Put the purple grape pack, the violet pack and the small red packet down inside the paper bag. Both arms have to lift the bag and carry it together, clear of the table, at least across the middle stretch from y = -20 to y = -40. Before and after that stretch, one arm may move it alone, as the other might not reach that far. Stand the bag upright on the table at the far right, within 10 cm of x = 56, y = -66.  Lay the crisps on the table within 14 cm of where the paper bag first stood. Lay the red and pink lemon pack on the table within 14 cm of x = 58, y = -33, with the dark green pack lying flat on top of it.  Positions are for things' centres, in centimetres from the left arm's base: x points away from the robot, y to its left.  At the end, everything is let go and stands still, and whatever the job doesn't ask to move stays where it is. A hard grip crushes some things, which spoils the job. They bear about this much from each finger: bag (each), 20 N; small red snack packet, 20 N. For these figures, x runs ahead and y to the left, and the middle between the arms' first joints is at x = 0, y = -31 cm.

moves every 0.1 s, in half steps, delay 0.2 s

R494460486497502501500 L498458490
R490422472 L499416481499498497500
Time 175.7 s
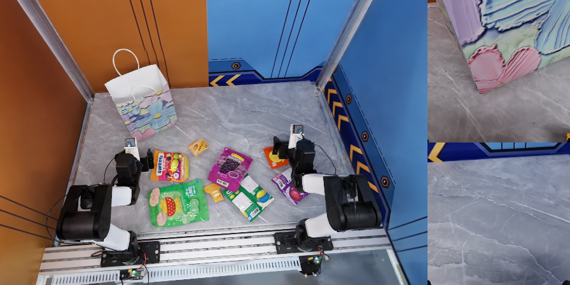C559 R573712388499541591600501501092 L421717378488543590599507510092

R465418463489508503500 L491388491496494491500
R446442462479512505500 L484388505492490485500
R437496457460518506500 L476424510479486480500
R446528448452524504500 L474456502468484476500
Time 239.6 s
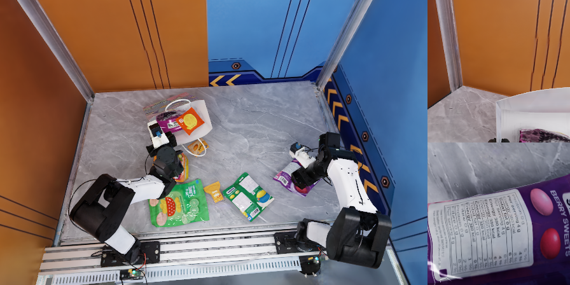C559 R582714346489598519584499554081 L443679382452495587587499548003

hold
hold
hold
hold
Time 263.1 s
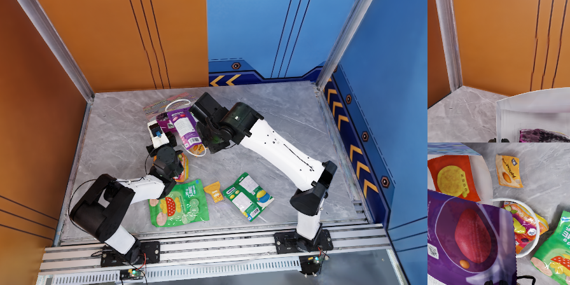C559 R490667360470589535546546424003 L443679382452495587587499548003

R475558546498496492500
R475556555501496494500
R475552555503496495500
R476546549502494496500
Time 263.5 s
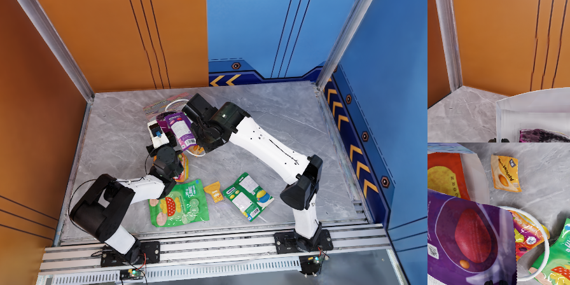C559 R486676366473590533548542423003 L443679382452495587587499548003

R478540541502494496500
R487526525
R490522519
R492522514502496496500
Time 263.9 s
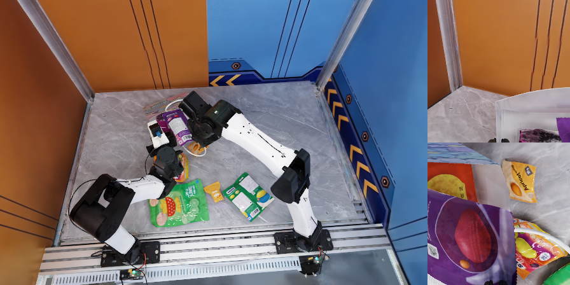C559 R482682374473590534550544425003 L443679382452495587587499548003

R493524517
R496528516
R499532515497498494500
R497532514497498494500
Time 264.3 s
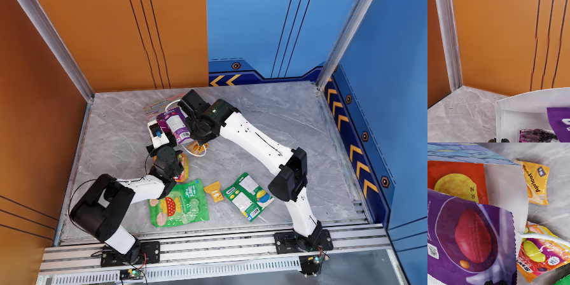C559 R481682376471589536550546427003 L443679382452495587587499548003

R496526512
R497522510
R499518506
R501516503
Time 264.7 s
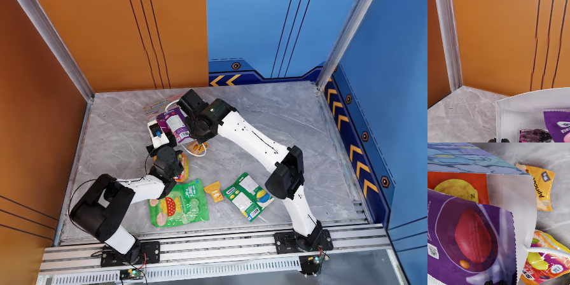C559 R480685378472589535551545427003 L443679382452495587587499548003

R503516499498500495522
R502516496498498495522
R505518496497500494513
R508520493495500493500
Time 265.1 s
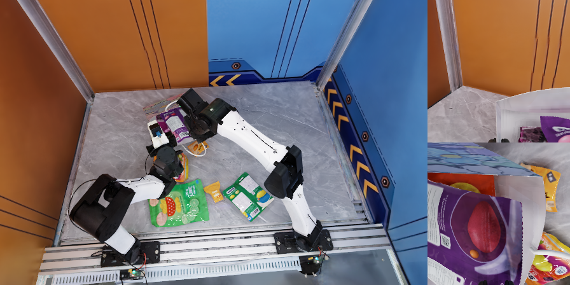C559 R479684380470588537551547428024 L443679382452495587587499548003

R509522491495500493500
R509520491495500493500
R509520491495500493500
R509520491495500493500
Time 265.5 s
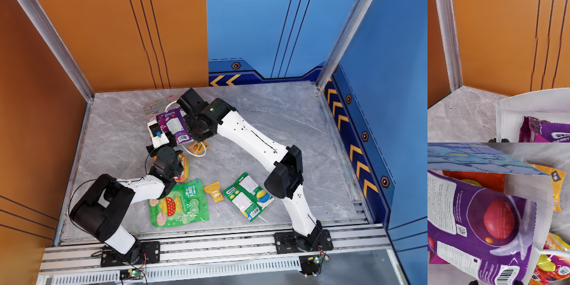C559 R479684380470588537551548428024 L443679382452495587587499549003

R508520493495500493500
R506514497496500495500
R503508499
hold
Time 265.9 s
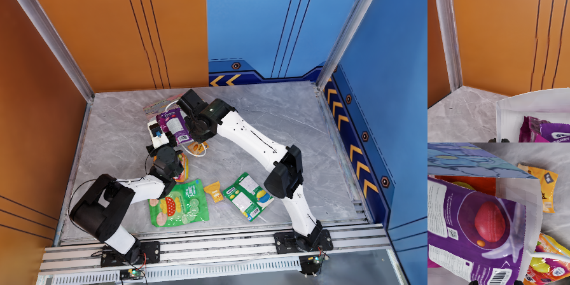C559 R480686379472590535552544427024 L443679382452495587587499549003

hold
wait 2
R513476471499502502500
R527454442497504501500
R539432423499506502500
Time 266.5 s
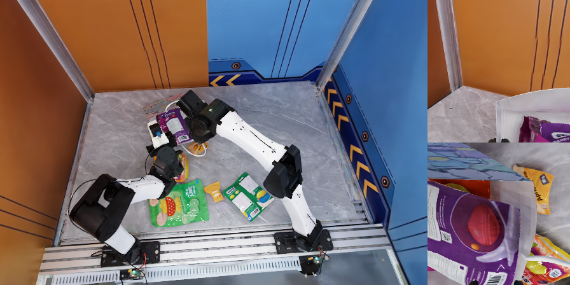C559 R480688379473590534553543427024 L443679382452495587587499549003

R540400417505506507500
R535400435515502506500
R534424457522500501500
R528460490532496490500
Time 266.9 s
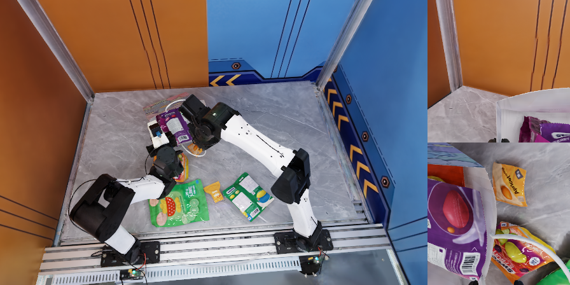C559 R485680368474591533553542426024 L443679382452495587587499549003

R522482510540490485500
R511482526549484485500
R506470535555480486500
R503456540560478489500
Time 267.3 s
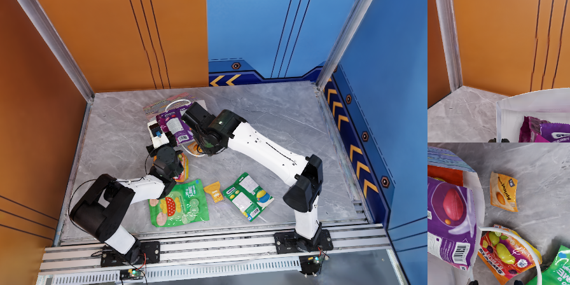C559 R490682366482589542561543434024 L443679382452495587587499549003

R501448541562478490500
R498448542564478491500
R498448542563478493500
R496448541563478493500
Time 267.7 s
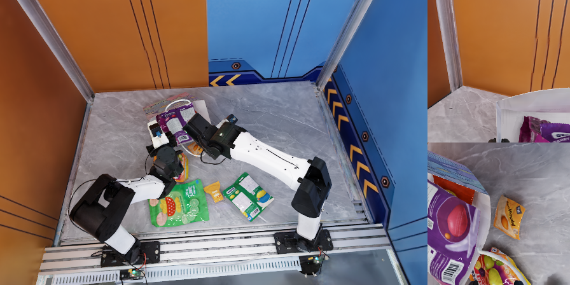C559 R493685370486580559574548452024 L443679382452495587587499549003

R493444542563478493500
R491438543565478494500
R492436541565476494500
R493434539565476494513
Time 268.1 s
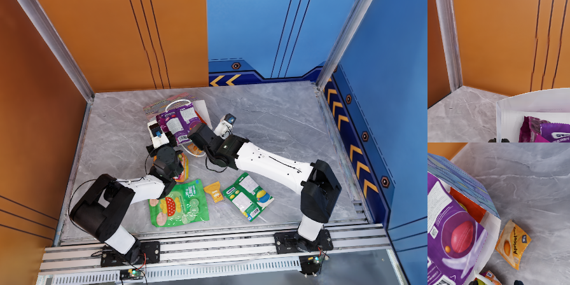C559 R494688374486566573584547474024 L443679382452495587587499549003

R493432539564478496513
R492428541565478496508
R492426541565478496500
R498422542565478496500
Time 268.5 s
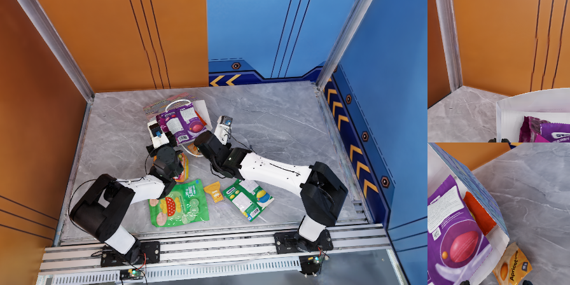C559 R495691377481551584591540497037 L443679382452495587587499549003

R498420542566478499500
R495422538566476499500
R491430534565474496500
R486438522549478501500
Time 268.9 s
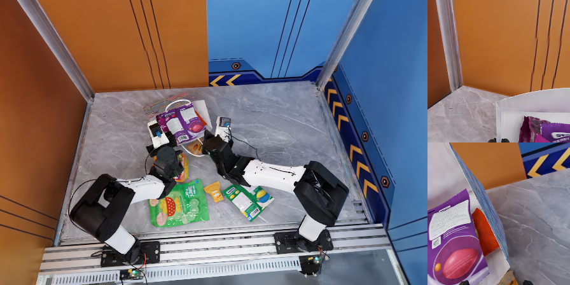C559 R497690383475531592594530516037 L443679382452495587587499549003

R486442518546478500500
R487440516544478503500
R491448516543480500500
R494460515541480499500
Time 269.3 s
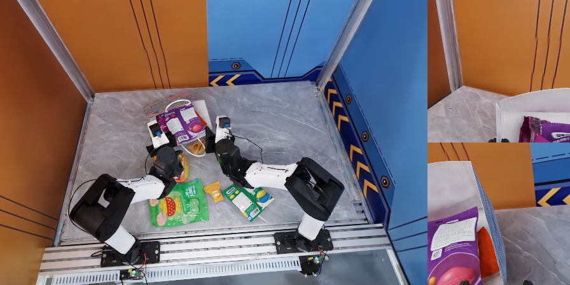C559 R497688387468516593594519529037 L443679382452495587587499549003

R493458510542478498500
R493456510544478499500
R492452502537482504500
R490450497528486506500
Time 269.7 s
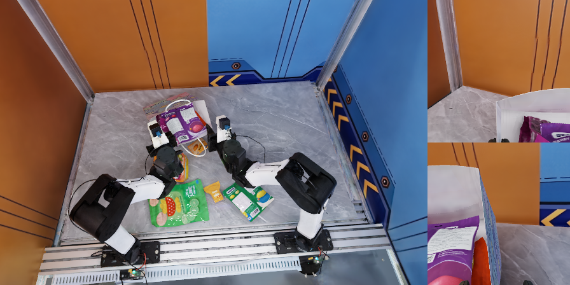C559 R498689390462505592592508537037 L443679382452495587587499549003

R490448493519488510500
R492454494517492511500
R494462494512494511500
R496464495510494510500
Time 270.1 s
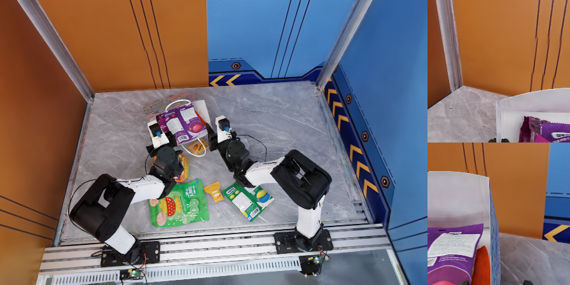C559 R497688391459500591591504541037 L443679382452495587587499549003

R497472496509494509500
R499478497505496507500
R501484498504498505500
R501492498
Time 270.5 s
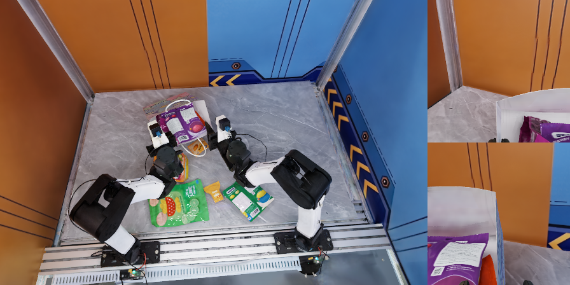C559 R496684390457494590590505544037 L443679382452495587587499549003

R503496499
hold
hold
hold
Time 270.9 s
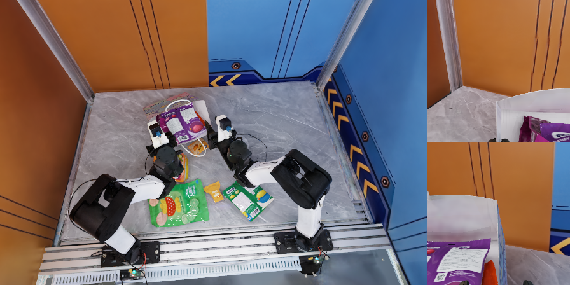C559 R496684390456493590589506544037 L443679382452495587587499549003

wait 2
R499492502498502499500
R498488504496502495500
R492484514497504494500
R487480525497502494500
R478482541
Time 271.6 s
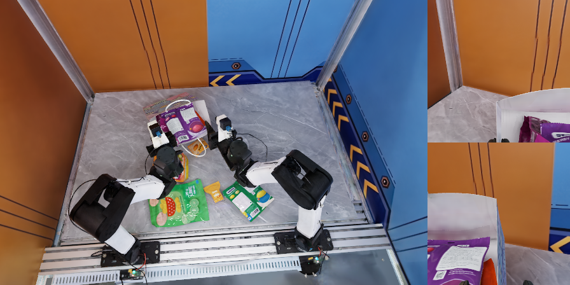C559 R497683390456495590590505544037 L443679382452495587587499549003

R476490549
R476502549
R478522533495500493500
R479532527493500492500
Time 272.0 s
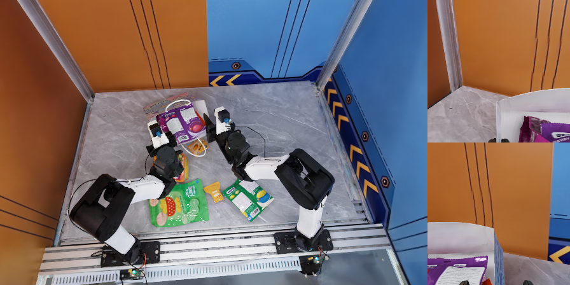C559 R495677396458492590590506543037 L443679382452495587587499549003

R480528525493500492500
R478518529497500494500
R480516528496500495500
R481518526496498495500
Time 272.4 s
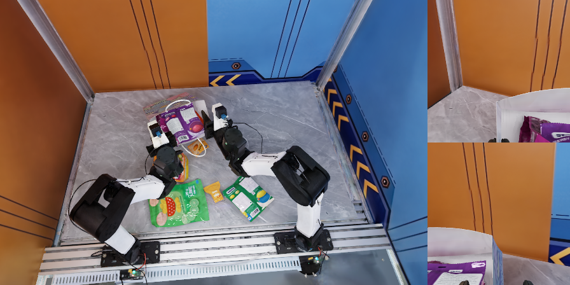C559 R493678399458494591590505542037 L443679382452495587587499549003

R482520525496498495500
R481520526496498495500
R482522520496500495500
R485522515496500495500
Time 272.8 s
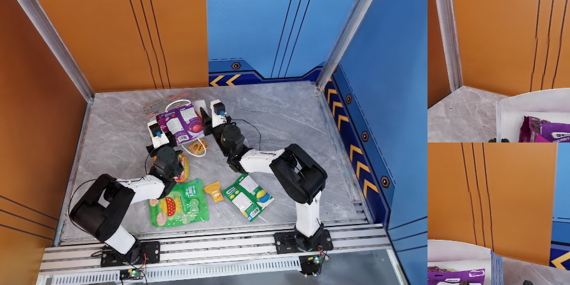C559 R492678402458494590590505542037 L443679382452495587587499549003

R488520510496500495468
R489520508496500495468
R489518508496500495483
R493518510
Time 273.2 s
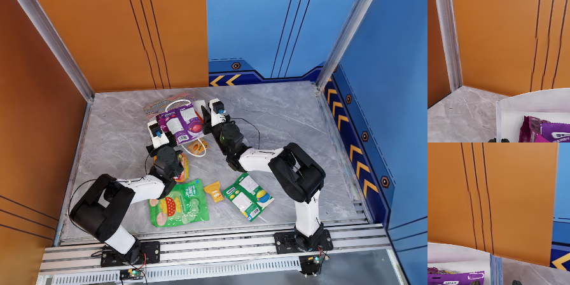C559 R491678403457494590590504544003 L443679382452495587588499548003

R493518510
R494518506
R496518503
R499518502
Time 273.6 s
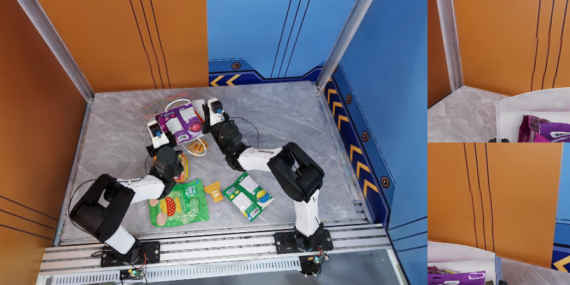C559 R490678404457494590590503543003 L443679382451495587587499549003

R499518502
R499518502
R499516502
R499518502
R502518501
R502516501
R502516501
R502516501
R504516502
R504516502
R502516501
R500516500
R497474501492502494500 L495470504496502495500
R492434502488502489500 L490440506488504489500
R502408501481506485500 L498418508481508485500
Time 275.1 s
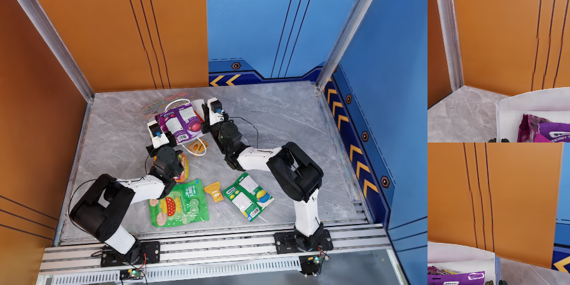C559 R490678404457494590590503543003 L443679382451496587587499549003

R515394492477508483500 L508410506479512480500
R551394482477516483500 L532422513478518477500
R575404474477522483500 L552432517474524477500
R594420469476526485500 L570448517474528477500
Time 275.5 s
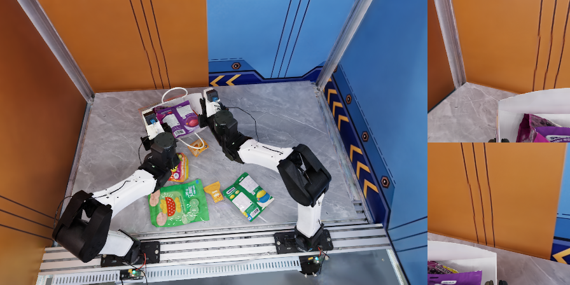C559 R489670405460511591592504540003 L442667384453509588588503547003

R596428465475526487500 L578454515474530477500
R581436468482520491500 L570464510482524479500
R584442470484522491500 L574468515484526480500
R591444469486522492500 L580468516484526480500
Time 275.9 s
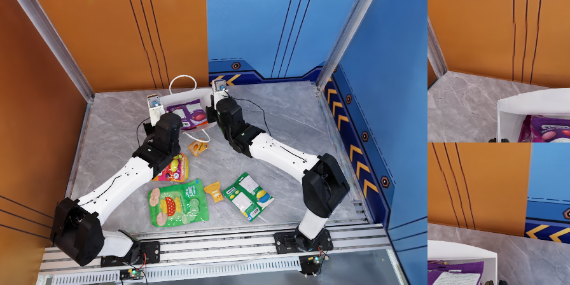C559 R501664401474529592596503526003 L451662387466527590594505534003

R586438471491522495500 L577462517487524482500
R594430469496522495500 L585454516493524483500
R595428467499524497500 L587454515496524482500
R589430469501522498500 L583454515498524483500
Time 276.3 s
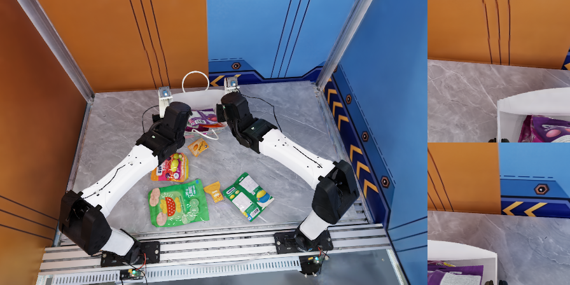C559 R512663398486543589599501515003 L461662390477540589597506523003

R594432469504522497500 L591454517500524484500
R597434468507524499500 L593454516502524483500
R594436469509522500500 L593454518504524484500
R597440468512524499500 L597456518506526485500
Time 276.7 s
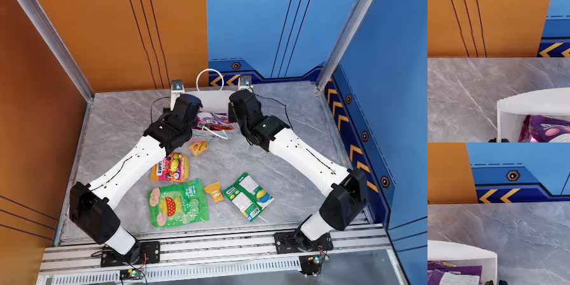C559 R525662394498549587600500503003 L473661392488548587599505510003

R597446468512524502500 L597460518507526488500
R592452468512524502500 L595460517508524489500
R570450476514518503500 L570460513510518490500
R559450479514514503500 L560458512510514490500
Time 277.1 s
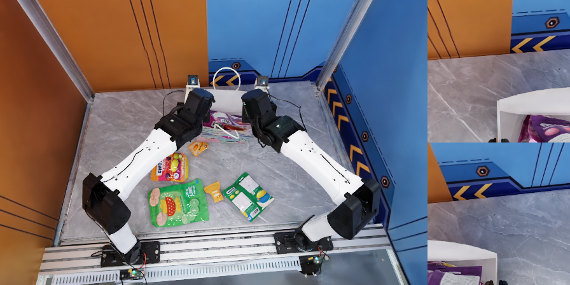C559 R538660390510552585599498490003 L487661395501551586600503498003

R551452482516512504500 L553456510512514490500
R552452483516512504500 L555454511512514490500
R550450484517512502500 L553456510512512490500
R543448487517510502500 L544454510512510490500
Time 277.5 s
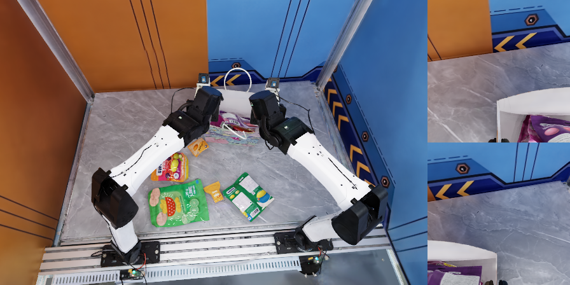C559 R545660388515553583599497484003 L494662395507552585600502491003

R539450487519508503500 L540454510512508490500
R534452487519508503500 L536456508512508490500
R533452488519508503500 L535456507512506490500
R532450490518508501500 L533454506513506489500
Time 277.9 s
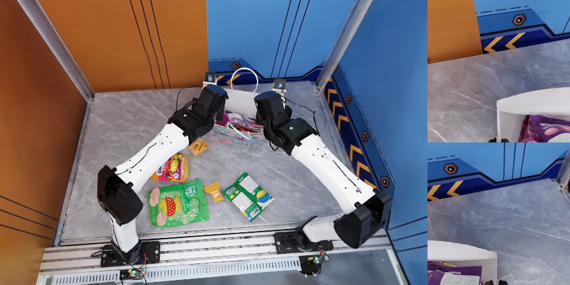C559 R549660387519553583598497479003 L498661396511552585599502486003

R531450489518506501500 L532454508513506489500
R528450490518506501500 L528454506513504489500
R524450493520504501500 L524454506513504489500
R520452493520502501500 L519454503513502489500
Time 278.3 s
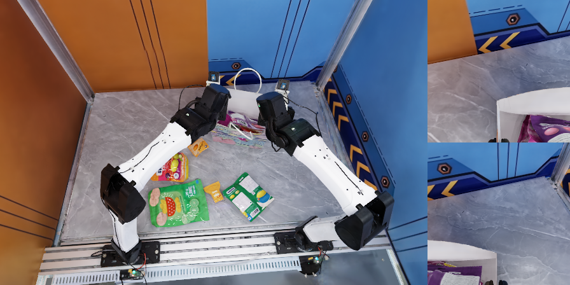C559 R551660386521553582597497477003 L501662397513553584599502484003

R517452493519502503500 L516454504513502489500
R516450495520502501500 L516454504513502489500
R515450497520502501500 L515454506515500490500
R514454499518502501500 L512456507512500490500
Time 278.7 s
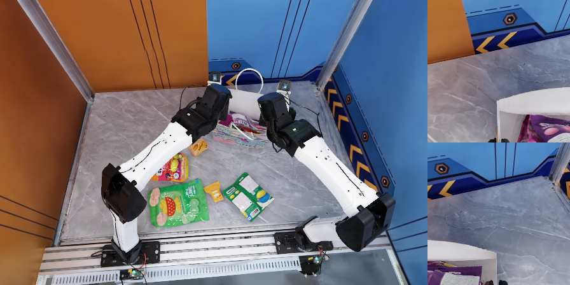C559 R551660385521553582597497477003 L501661397514553584599502483003

R508462502515502501500 L507464508511498492500
R502478505509500500500 L501476507507498495500
R499492506 L496492507505496496500
R498498504 L495498504
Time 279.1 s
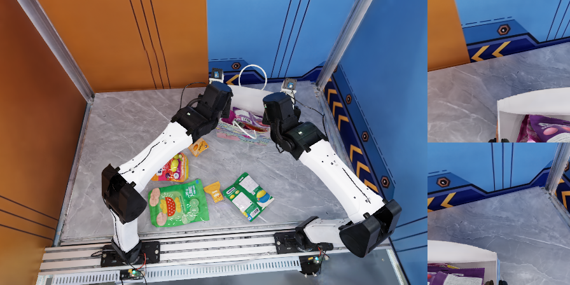C559 R553654385522547586597499476002 L504656397516548586598499482003

L495500504
R497504501 L496502503
R497504501 L497502501
R497504501
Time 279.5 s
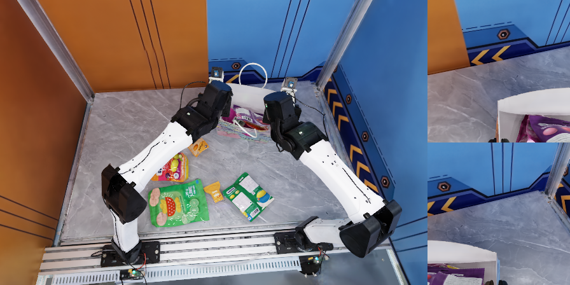C559 R553653385522546586597499476002 L504656397516547587598499482003

R497504501 L497504501
R497504501 L497504501
R497504501
R497504501
R497504501
R497504501
